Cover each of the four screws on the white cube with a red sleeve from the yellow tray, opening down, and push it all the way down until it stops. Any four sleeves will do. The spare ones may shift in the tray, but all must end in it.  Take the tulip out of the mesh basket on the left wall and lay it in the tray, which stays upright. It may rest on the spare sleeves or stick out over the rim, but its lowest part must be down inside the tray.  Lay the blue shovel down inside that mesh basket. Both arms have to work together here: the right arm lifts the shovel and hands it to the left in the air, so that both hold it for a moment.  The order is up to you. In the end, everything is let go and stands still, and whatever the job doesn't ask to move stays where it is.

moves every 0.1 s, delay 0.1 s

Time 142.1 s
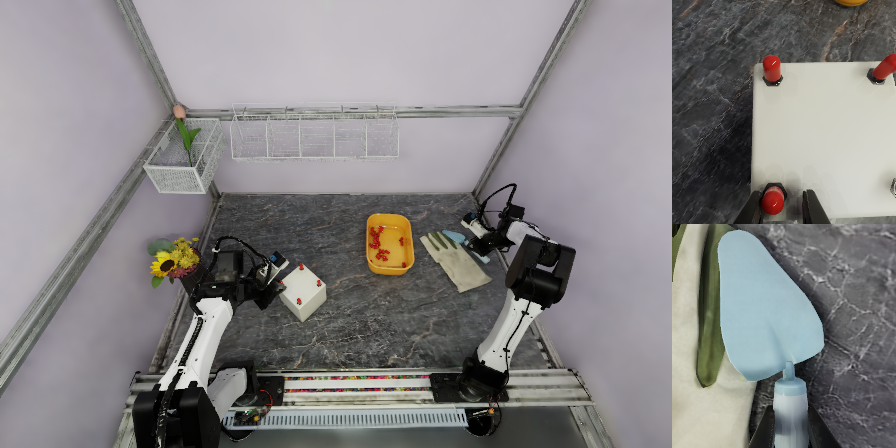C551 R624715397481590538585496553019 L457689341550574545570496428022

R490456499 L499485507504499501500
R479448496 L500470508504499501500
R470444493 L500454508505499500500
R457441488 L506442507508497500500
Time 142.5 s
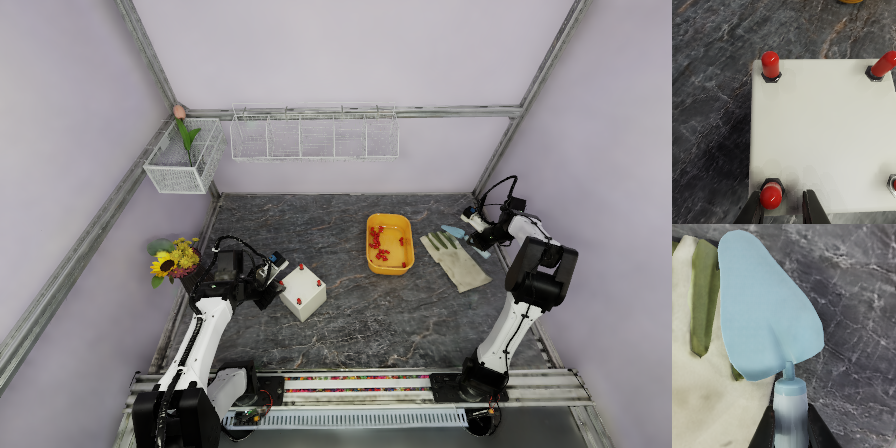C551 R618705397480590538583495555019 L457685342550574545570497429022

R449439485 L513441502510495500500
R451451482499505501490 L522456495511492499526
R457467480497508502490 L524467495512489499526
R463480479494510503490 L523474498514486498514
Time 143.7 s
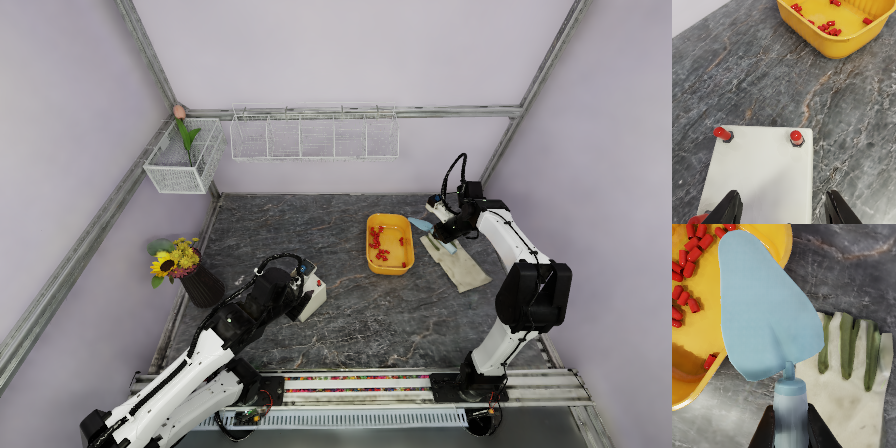C551 R581686388482592534589501546019 L479676333538562569578519440047

R472491487497512502490 L515474510518481491500
R473491487497513502490 L513472511519479490500
R473491487497515502490 L515473509519479490500
R468491486496516503490 L523472504521481489500
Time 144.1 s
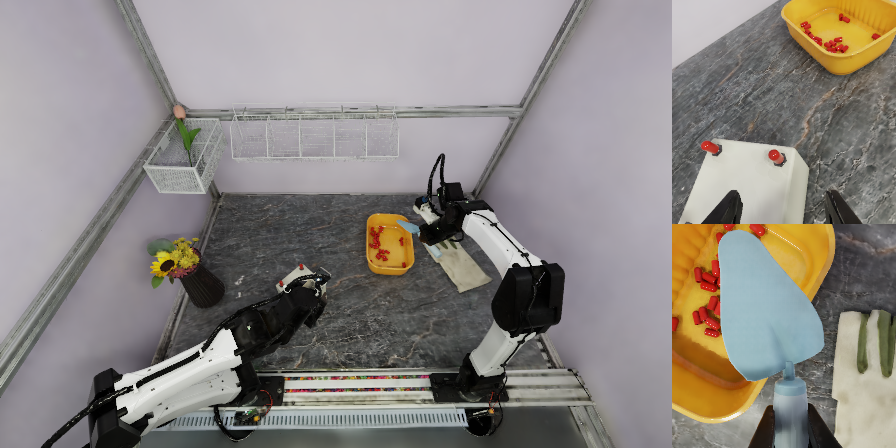C551 R569686384483594531592504539019 L487676331530553579582528450047

R474490489498513503490 L516472506518483489500
R474489490498514503490 L514472506518482487500
R473488491498515503490 L516472505518482487500
R467487491498516503490 L522475501518483488500
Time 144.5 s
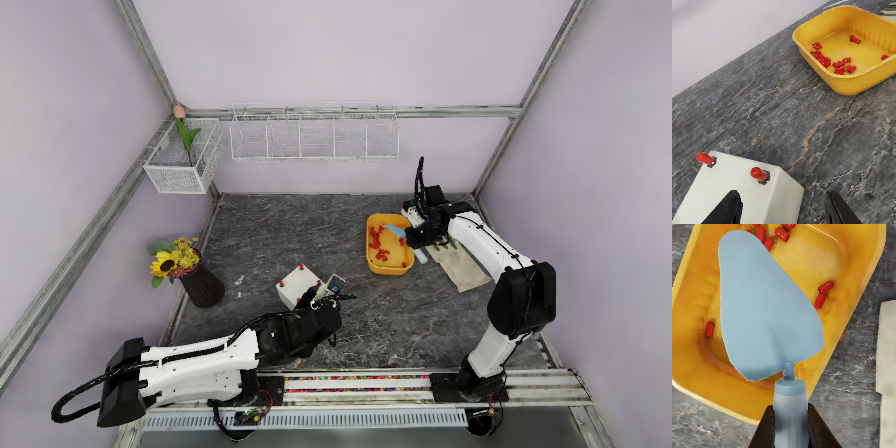C551 R558687380483595527595508531019 L494676330522542588586534462047

R472487494499513503490 L518474502515485488500
R472489495498514502490 L514470506514486485500
R472494495496515502490 L514468509514487484500
R466496494495516502490 L516474509513489485500
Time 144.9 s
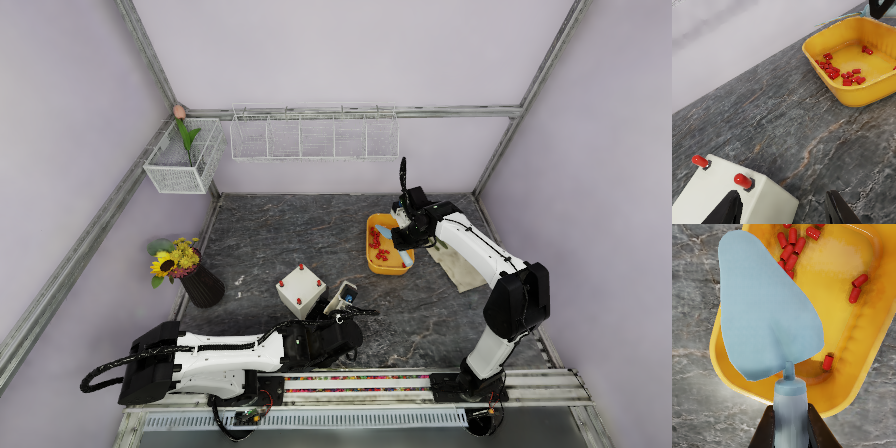C551 R546683377482595527597512523019 L499677330514533593589538473047

R473498494496513502490 L515476507511491487500
R473498493496513501490 L512478511509493487500
R472497494496515501490 L509480514508495487500
R466496495496515501490 L509485518507496488500
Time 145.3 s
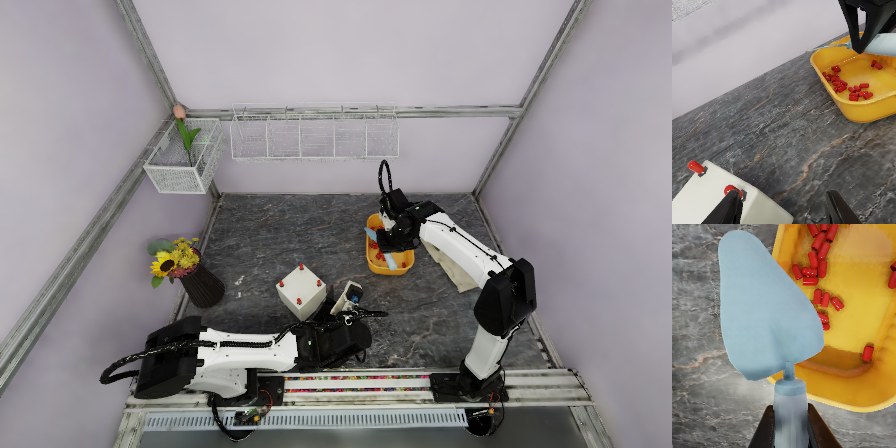C551 R535684374482596523598515514019 L503678332511527596591536479047

R472497495497513501490 L506488515506496491500
R473498493496513501490 L506489509504498493500
R473498493495515501490 L506486504503499492500
R468497494495515501490 L505485503503499493500
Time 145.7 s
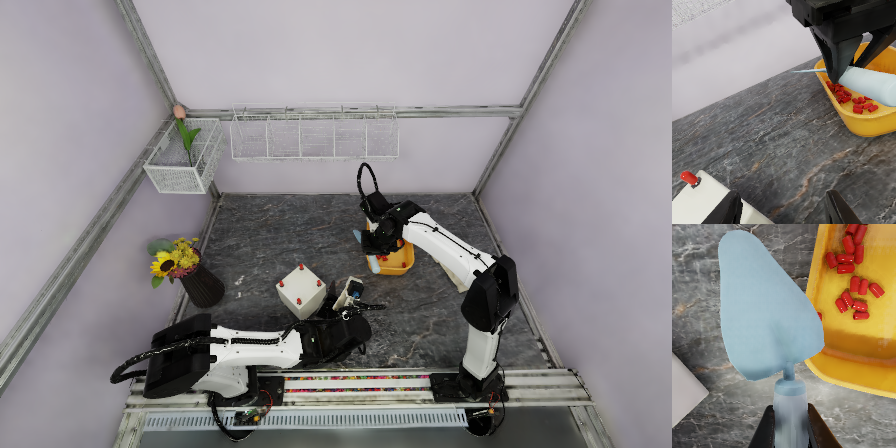C551 R524683372482596521598517505019 L503678335510524596592535482047

R473498494496513501490 L504487502503499493500
R478499494496512500490 L503487502502499494500
R485499495497512500490 L502489502502499494500
R485498498498511500490 L501491502501499496500
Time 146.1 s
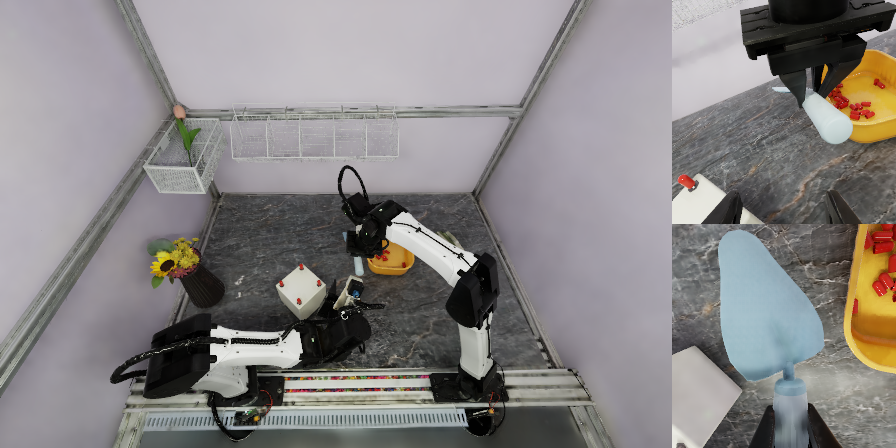C551 R513683369481597518598520497019 L504677336511523597593532482047

R487499497498509499490 L501491501501499496500
R489499499498508499490 L501492501501499497500
R493500500499507499490 L501493501
R495500500499507499490 L500494500
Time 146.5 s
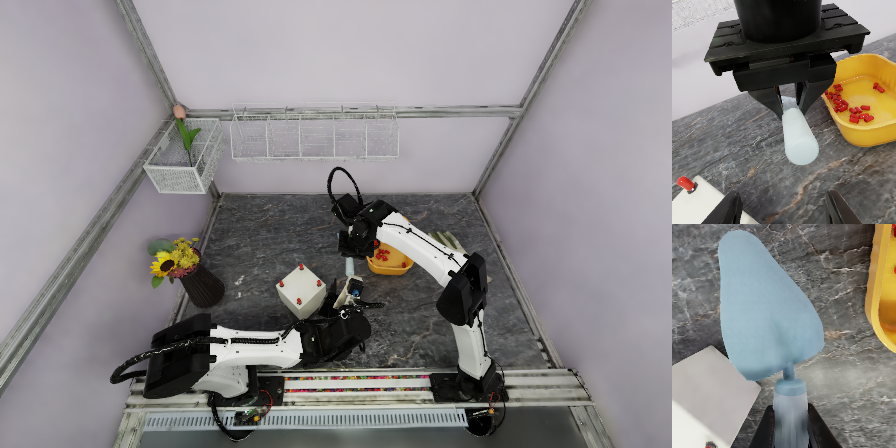C551 R508683368481597517597521492019 L505676336511522597594531482047

R496500500499506498490 L499496500
R494499501500506499490 L499498500
R494500501500505499490
R497500501500505498490
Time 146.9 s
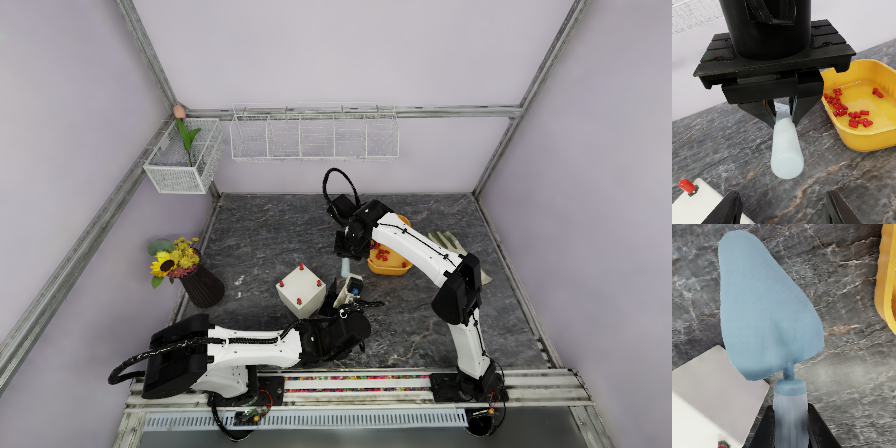C551 R506683367481597516597521489019 L504675336511522597594529483047

R499500502500504498490
R501500503501504498490
R503500503501503498490
R503500504501503498490
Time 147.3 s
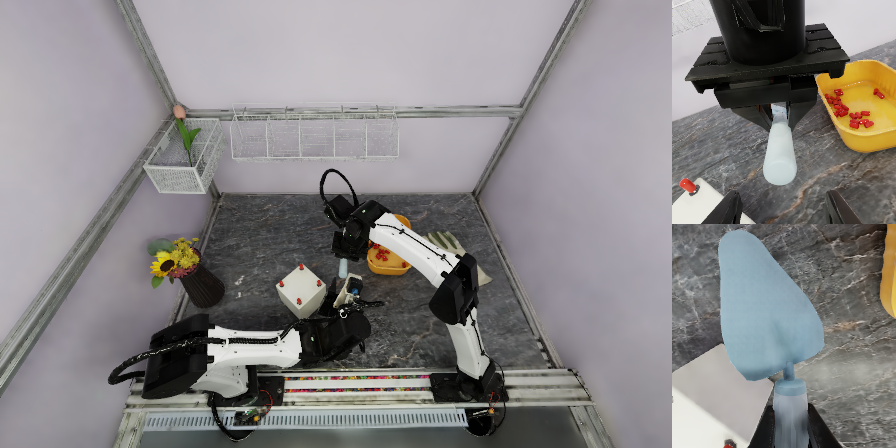C551 R505683366481597515597521487019 L504675336510522597594529483047

R503500504501503498490
R502500503
R502500502
R502500501
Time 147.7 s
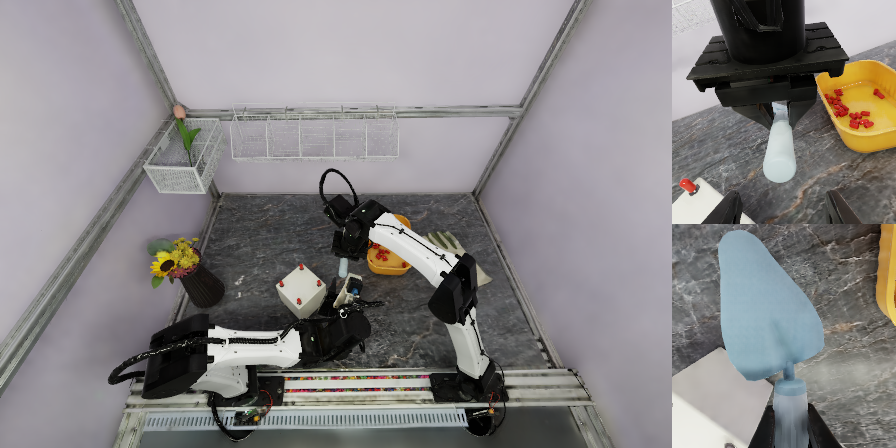C551 R506683367483597516597520485019 L504675336510522597594529483047

hold
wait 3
L500503504
L500504508
L500506514
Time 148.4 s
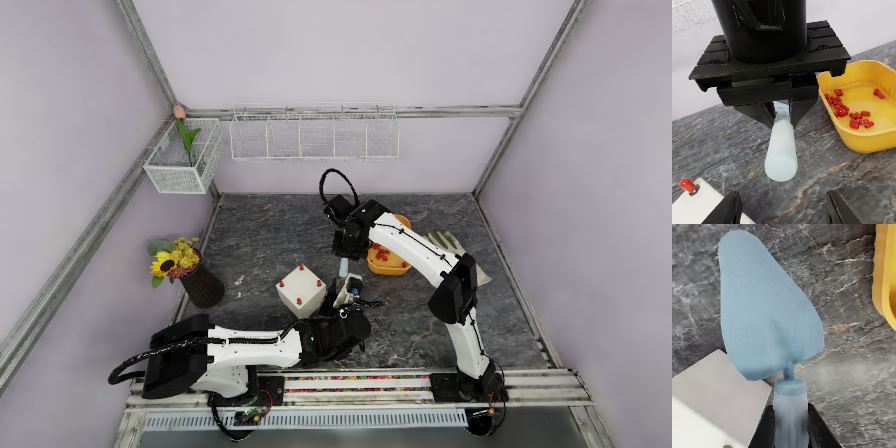C551 R506683367483597517597519485019 L504675337509521597595528485047

L502509518
L503511519499502502500
L504512517498503502500
L504511514498503502500
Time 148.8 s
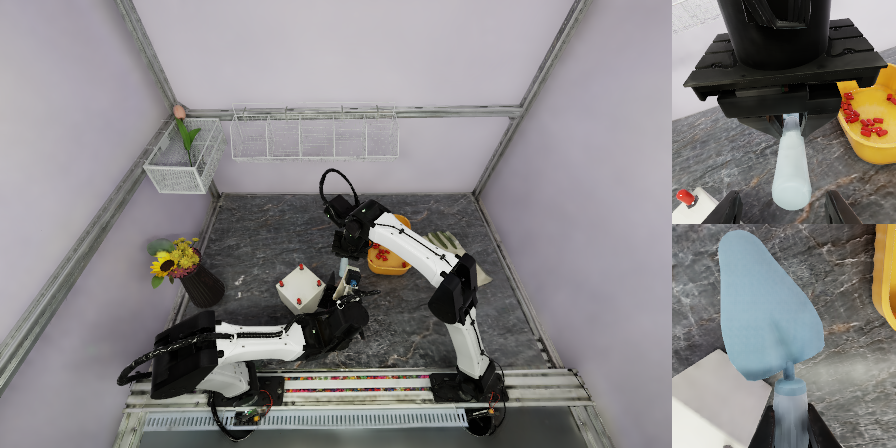C551 R506683367483597517597519485019 L503676343506521597595529487047

L505508509499504502500
L505507507499504501500
L505506507499504501500
L504508509499503501500
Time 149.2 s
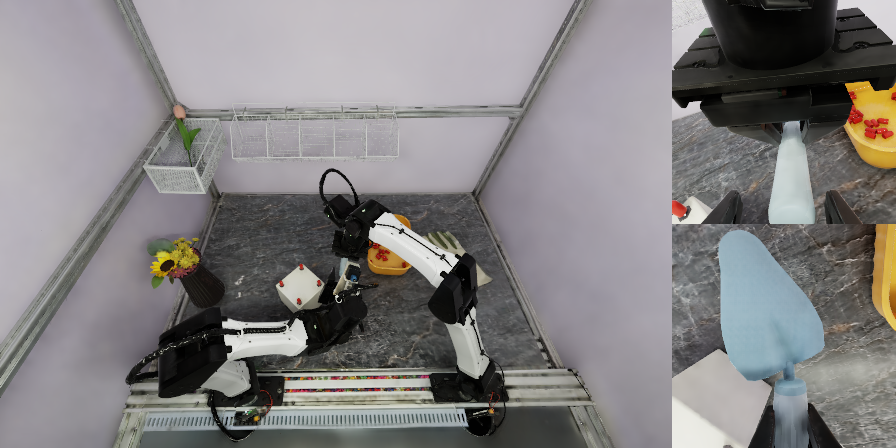C551 R506683367483597517597519485019 L504677346507522597595529487047

L504509509499503502500
L504508509499503502500
L504506507499503501500
L504504504500503500500
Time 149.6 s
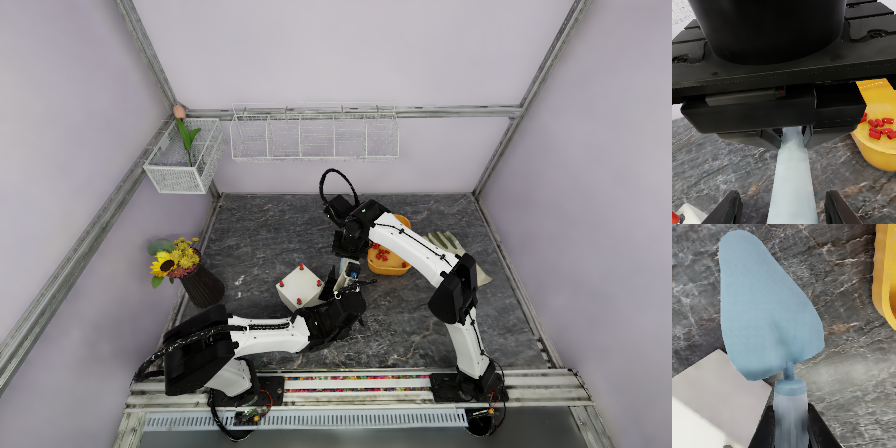C551 R506683367483597517597519485019 L503679349506523597595530487047

L505503502500503500500
L505503501500503501500
L504503501499503501500
L504503501499503501500
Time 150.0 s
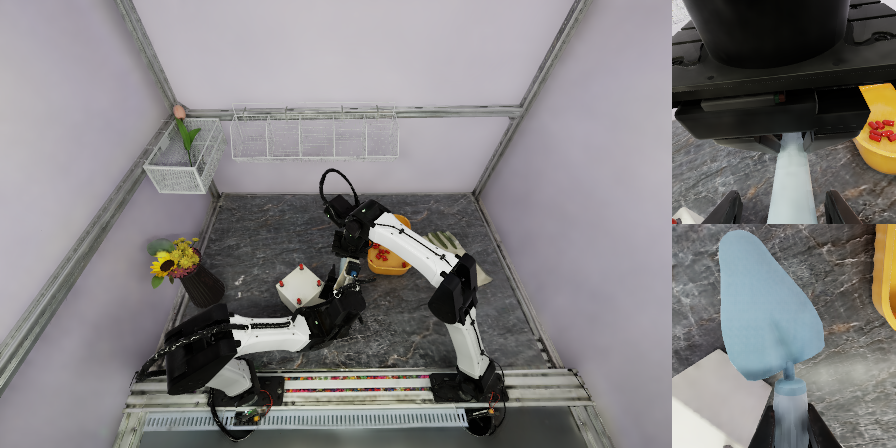C551 R506683367483597517597519485019 L504679349507522597595529486047

L503503501
L502502500
L501502500
hold
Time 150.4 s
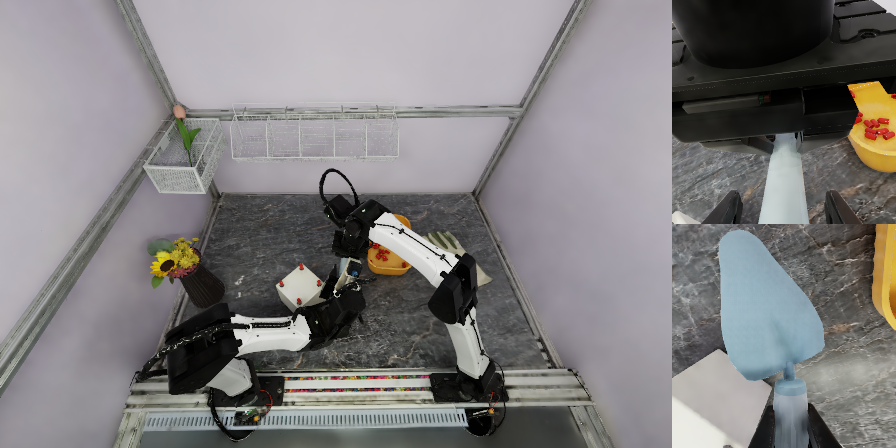C551 R506683367483597517597519485019 L505679349509523597594530484047

hold
L499501500
L498501500
L498501500
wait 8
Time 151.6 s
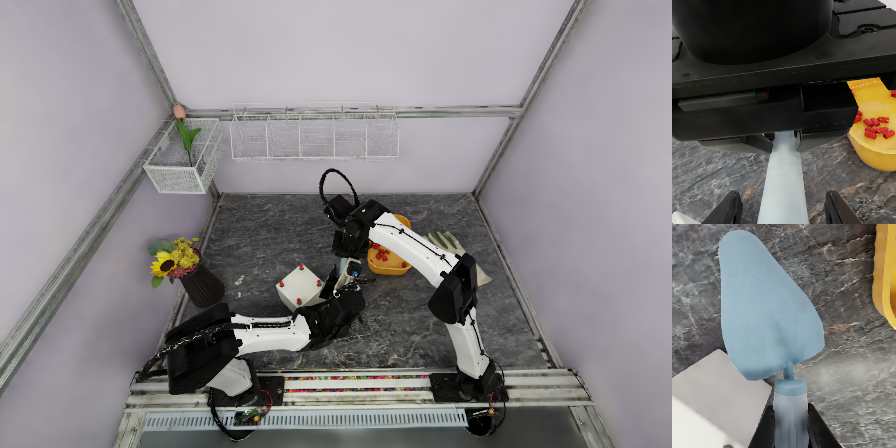C551 R506683367483597517597519485019 L504680349509523597594530484047

hold
L500500500500500500460
L500500500500500500460
L500500500500500500472
L500500500500500500478
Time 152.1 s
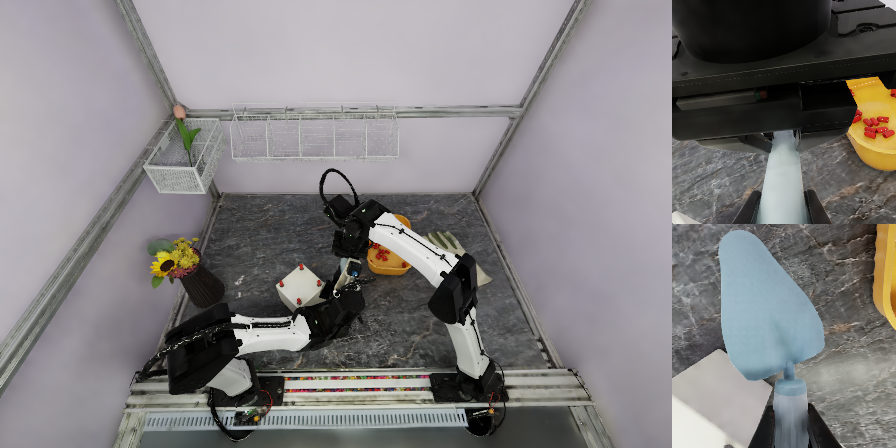C551 R506683367483597517597520485019 L504680349509523597594530484022

L500500500500500500478
L500500500500500500478
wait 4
R500500500500500500531
R500501500500500500531
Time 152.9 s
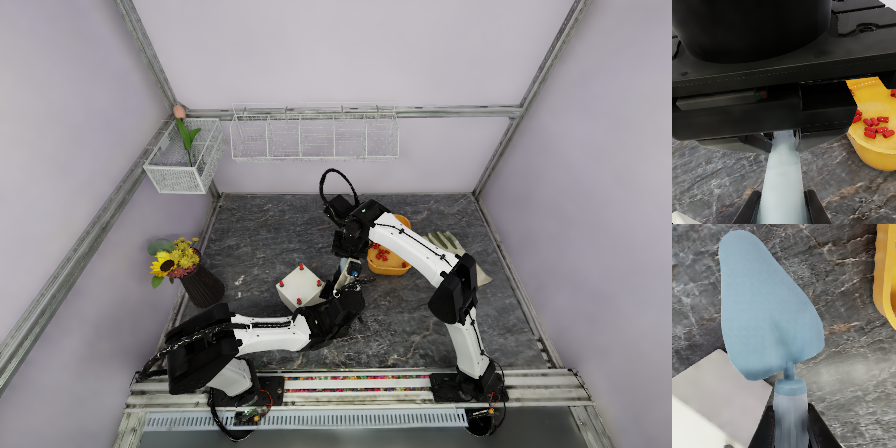C551 R506683367483597517597520485028 L504680349509523597594530484022

R500501500500500500521
hold
hold
hold
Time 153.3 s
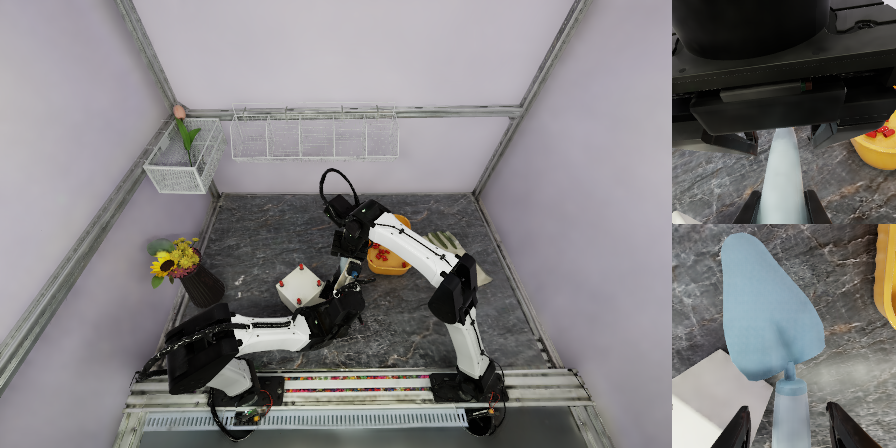C551 R506682367483597517597520485049 L504680349509524597594530484022

R501495499
R502489498
R504475495
R506466493
R522475490498494500500 L497493507501497499490
R537490487496488500500 L494487514501494497490
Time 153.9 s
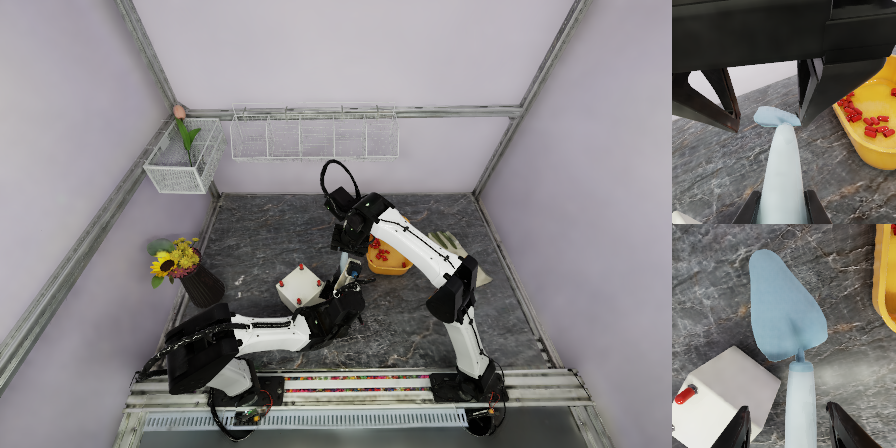C551 R505672368479596520596524487049 L504680350509524597594530484022

R544501484494484499500 L493483518501492497490
R544492490498482504500 L492475524502489495490
R537483493503480509500 L489471528502487494490
R534484490503478510500 L485472530502485494490
